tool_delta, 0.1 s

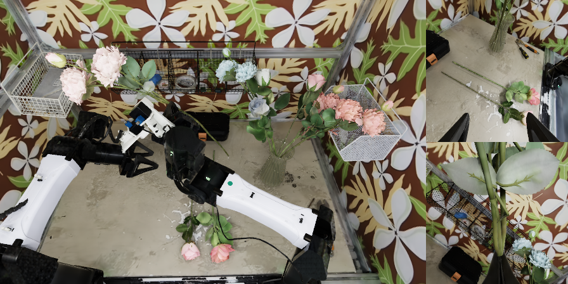R -103 417 444, -19 -8 98, 76 -65 9, 2. L -182 590 401, 83 52 21, 38 -25 -89, 63. Camera 899, 0 78 62, 100 0 0

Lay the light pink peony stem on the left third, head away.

R501473473535517533498 L516517490477511513501
